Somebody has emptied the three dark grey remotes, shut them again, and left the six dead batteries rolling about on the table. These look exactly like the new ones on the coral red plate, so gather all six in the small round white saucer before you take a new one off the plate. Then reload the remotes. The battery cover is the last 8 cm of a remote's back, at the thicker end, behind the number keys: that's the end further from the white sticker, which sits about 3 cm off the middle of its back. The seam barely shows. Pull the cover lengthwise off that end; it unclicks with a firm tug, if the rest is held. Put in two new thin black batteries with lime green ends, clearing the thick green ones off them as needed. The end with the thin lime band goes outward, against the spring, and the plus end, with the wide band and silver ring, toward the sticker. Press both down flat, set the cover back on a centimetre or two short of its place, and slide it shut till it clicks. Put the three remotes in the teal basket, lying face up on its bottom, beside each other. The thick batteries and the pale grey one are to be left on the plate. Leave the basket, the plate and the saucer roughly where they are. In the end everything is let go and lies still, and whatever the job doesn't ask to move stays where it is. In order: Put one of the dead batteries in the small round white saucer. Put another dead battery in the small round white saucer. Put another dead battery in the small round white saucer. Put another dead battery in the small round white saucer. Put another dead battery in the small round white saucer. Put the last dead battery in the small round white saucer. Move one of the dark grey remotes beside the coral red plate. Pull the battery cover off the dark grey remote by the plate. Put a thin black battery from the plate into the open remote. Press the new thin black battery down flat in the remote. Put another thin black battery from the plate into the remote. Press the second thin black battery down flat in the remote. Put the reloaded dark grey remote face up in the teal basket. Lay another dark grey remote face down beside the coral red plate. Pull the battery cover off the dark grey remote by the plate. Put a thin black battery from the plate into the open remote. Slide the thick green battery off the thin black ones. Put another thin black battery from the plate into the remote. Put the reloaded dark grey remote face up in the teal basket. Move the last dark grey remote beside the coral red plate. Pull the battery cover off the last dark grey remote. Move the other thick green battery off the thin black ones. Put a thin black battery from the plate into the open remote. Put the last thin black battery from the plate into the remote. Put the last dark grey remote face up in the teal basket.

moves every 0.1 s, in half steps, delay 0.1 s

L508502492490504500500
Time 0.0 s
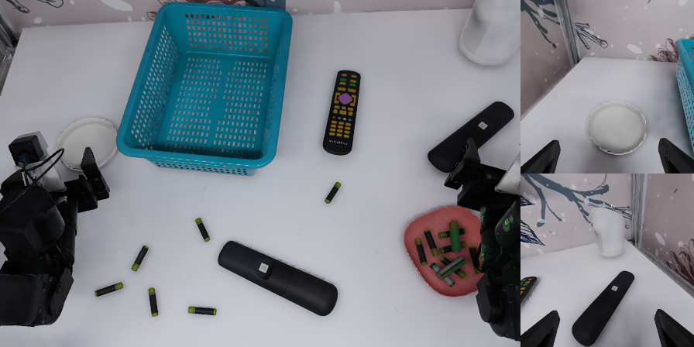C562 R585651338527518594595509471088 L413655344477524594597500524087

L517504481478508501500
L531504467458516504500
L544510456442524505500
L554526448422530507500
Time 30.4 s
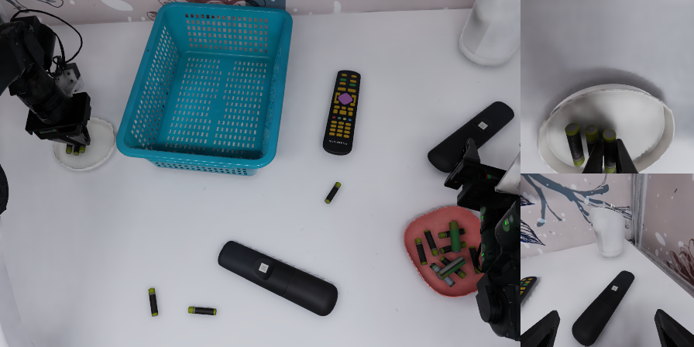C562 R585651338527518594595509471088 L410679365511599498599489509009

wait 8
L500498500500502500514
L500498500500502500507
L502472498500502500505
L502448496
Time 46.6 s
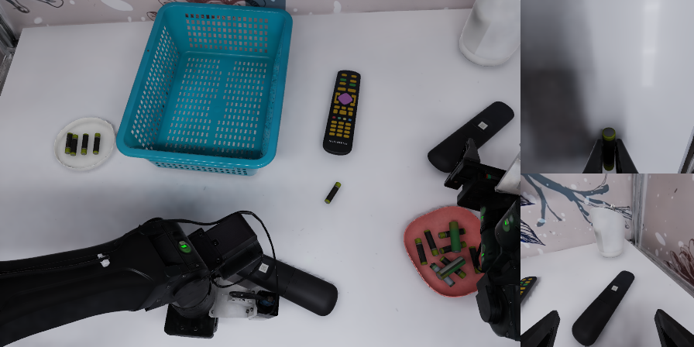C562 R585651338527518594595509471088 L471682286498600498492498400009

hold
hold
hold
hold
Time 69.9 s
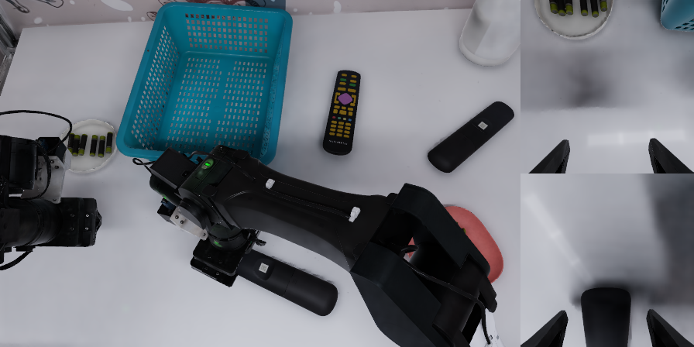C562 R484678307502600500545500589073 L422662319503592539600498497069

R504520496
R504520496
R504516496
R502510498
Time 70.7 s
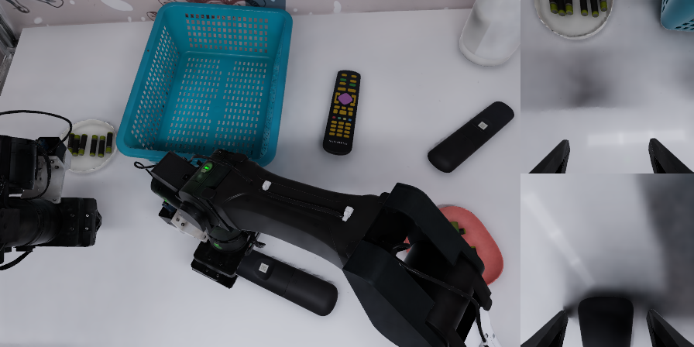C562 R484681307503600499545500589073 L422662319503592539600498497069

R500500500500500500460
R500500500500500500460
R500500500500500500460
R500500500500500500460
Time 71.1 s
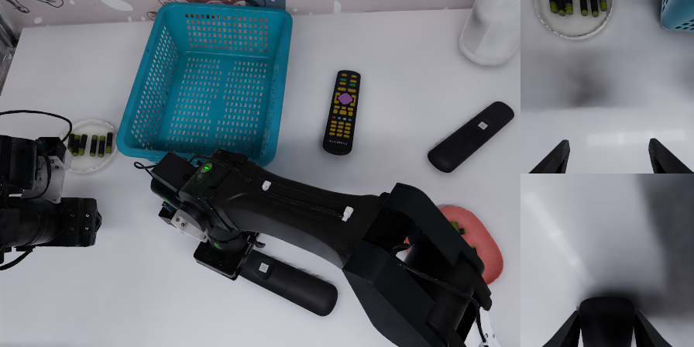C562 R484681307503600499545500589047 L422662319503592539600498497069

R500500500500500500460
R500500500
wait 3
R500474500
R500448500
R522416493500512500490
R540390488502524500490
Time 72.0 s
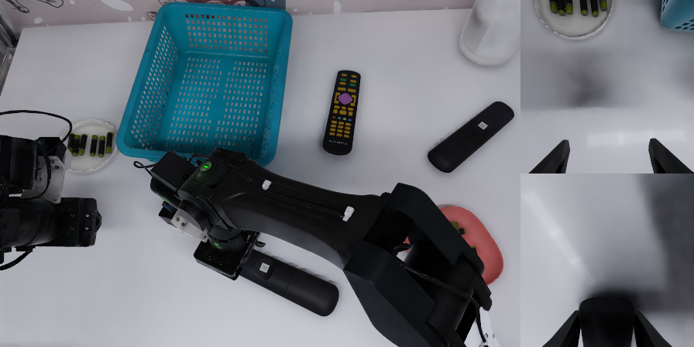C562 R484679307503600498546500589047 L422662319503592539600498497069

R581402474502552500490
R613418467504576502490
R636446462502592502490
R635464474506602504490
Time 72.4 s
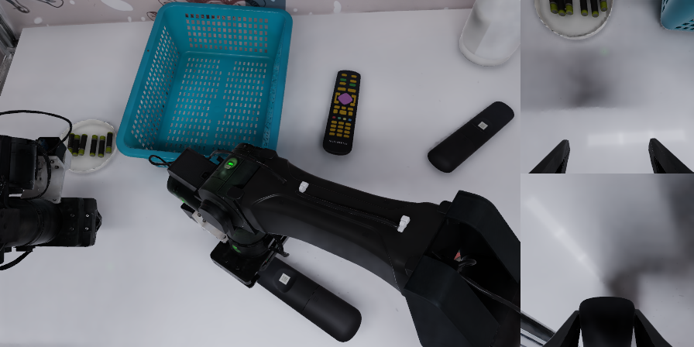C562 R496670300506600496563499577047 L422662319503592539600498497069

R620472493508604506490 L524502495504508500500
R606474503510604508490 L548502490506514498500
R595474524512604507490 L593506482512528493500
R592478536510604506490 L623508475516534489500
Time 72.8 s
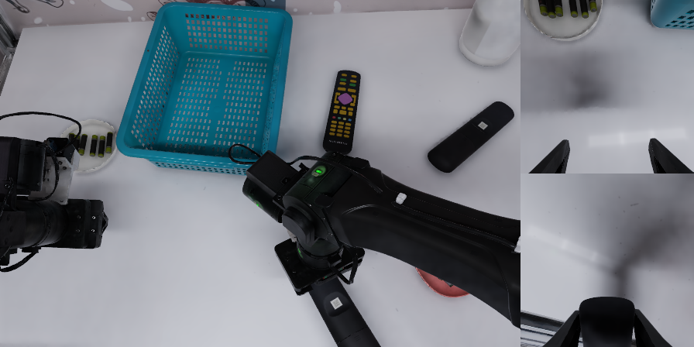C562 R517668296505600494593497538047 L426662318505591540600498492069

R585480558510604506490 L647510473519540487500
R579482571508602504490 L653508481523540485500
R570482591508602504490 L658506493525538485500
R563482605508600502490 L658504503527536483500
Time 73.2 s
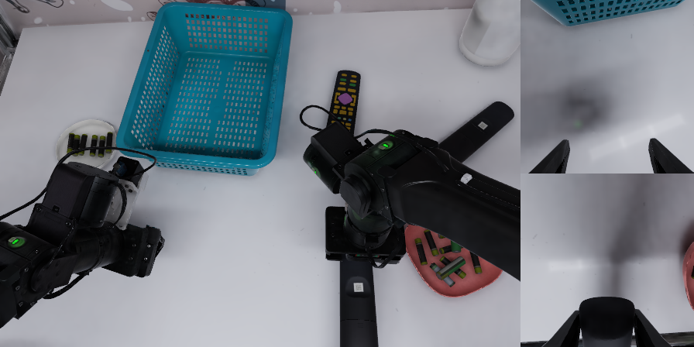C562 R531667304502600494599497486047 L451665312521588543593495464069

R554482626508600502490 L663504515525536483500
R552486630504600500490 L665502521527538481500
R549496616502598500490 L670494533529540479500
R546506598500594500490 L680478544533542475500
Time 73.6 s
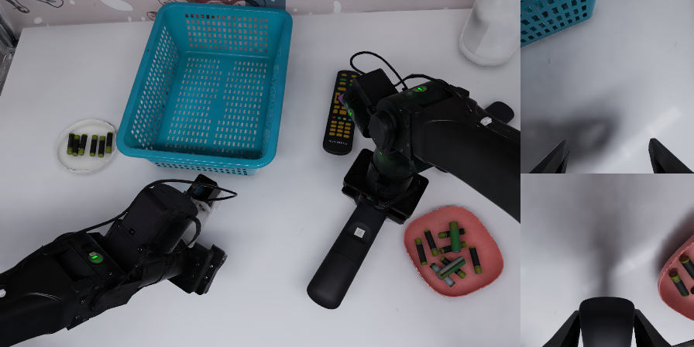C562 R538668324499600497580499440047 L475670310534584542582495443069

R537532566500568500490 L683468554533544473500
R528552547500544498490 L680468552531548473500
R517550529502524500490 L658472541527544475500
R509542522504514500490 L639476530525542479500
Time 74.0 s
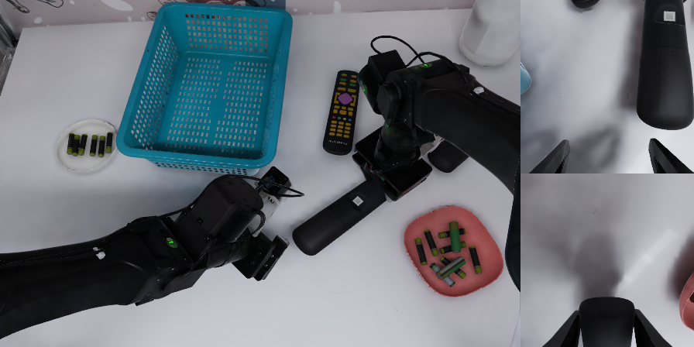C562 R543675335499600495557497418047 L500671318549576542569496428069

R509520516506508500490 L605478515519534483500
R511506514506506500490 L583480510515530485500
R511498514504506500490 L552482502511520487500
R510496510 L534486498508516492500
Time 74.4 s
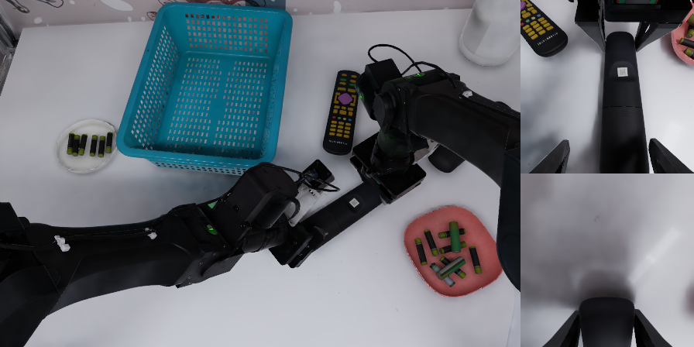C562 R543679336498600496555498417047 L515670322559570540558498419069

R512496507 L524488495506512494500
R512494507 L522490495504510494500
R510494508 L520490495504508494500
R506494506 L518492495504508494500
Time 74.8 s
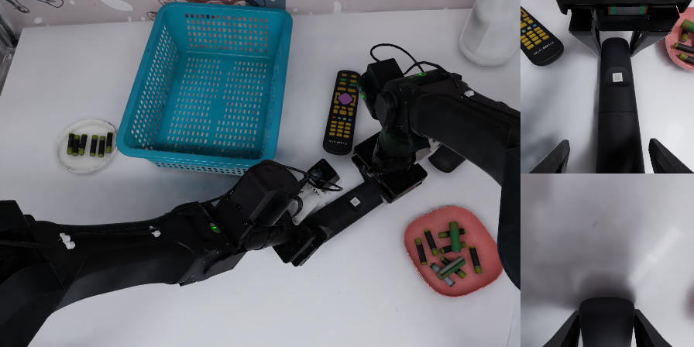C562 R544679336498600496554498416047 L516669322561569540556499417069

R502494504 L516492495504506496500
R500494504 L512494497502504496500
R500494504 L506496498
R500496502
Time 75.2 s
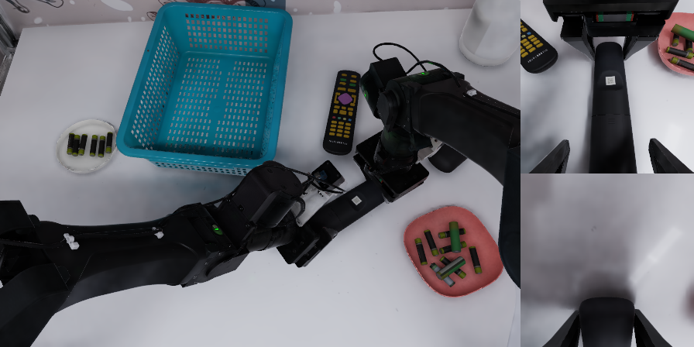C562 R544679337498600497553498415047 L518669321563567539553498415069

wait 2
R502504498
R502510498
R502514498
R502514498
R502512498
R502512498
R502512498
R502512496
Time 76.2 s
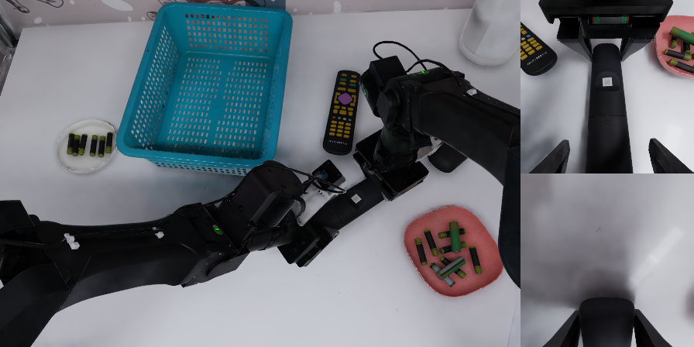C562 R544679338498600498553499415047 L519668321564566539553498415069

R502510496
R500506498
hold
hold
